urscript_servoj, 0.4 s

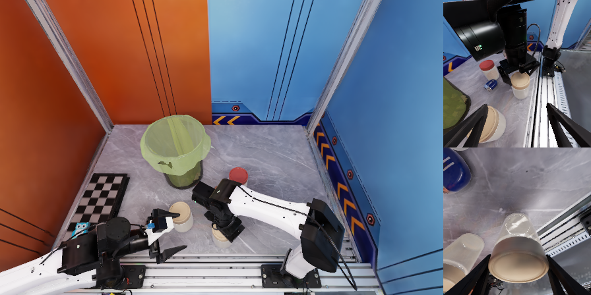R joints 60 90 70 -71 -1 103, 135 -73 118, -2 0 -100, -70 -71 2, 83. L joints -66 26 26 -20 3 7, 93 65 216, 33 -88 -35, -94 -31 -10, 93. Camera -117 -61 868, 64 -1 -77, 0 -100 0
servoj([1.0429, 1.5784, 1.2189, -1.2334, -0.0133, 1.8048]) # right
rq_move(30) # right
servoj([-1.1606, 0.4593, 0.4533, -0.3462, 0.0475, 0.1180]) # left
rq_move(2) # left

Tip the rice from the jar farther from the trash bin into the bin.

servoj([1.0431, 1.5803, 1.2047, -1.2171, -0.0148, 1.8023]) # right
rq_move(52) # right
servoj([-1.1588, 0.4562, 0.4533, -0.3462, 0.0475, 0.1187]) # left
rq_move(0) # left
